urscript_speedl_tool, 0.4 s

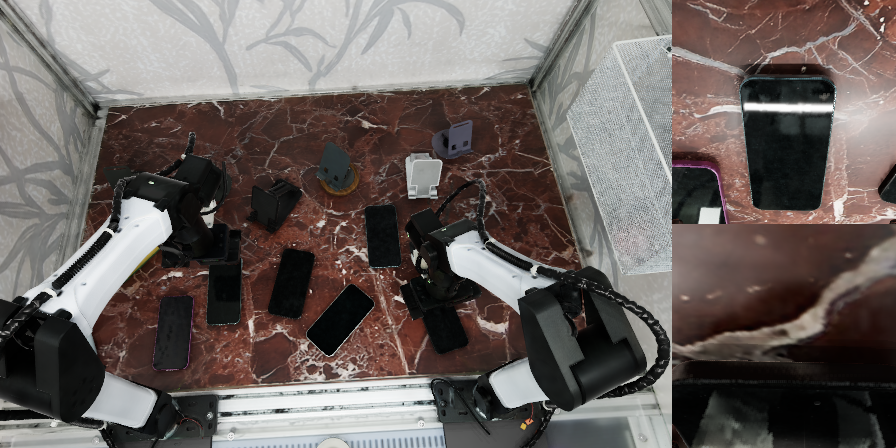R 190 849 179, 7 98 -20, 95 0 31, 91. L -255 755 249, -1 100 -5, 100 2 6, 91. Camera 864, -2 92 39, 100 2 0

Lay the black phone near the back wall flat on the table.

speedl(in_tool([-0.016, 0.001, -0.115, -0.01, 0.17, 0.00]), a=5) # right
rq_move(0) # right
speedl(in_tool([0.000, 0.000, 0.000, 0.00, 0.00, 0.00]), a=5) # left
rq_move(0) # left
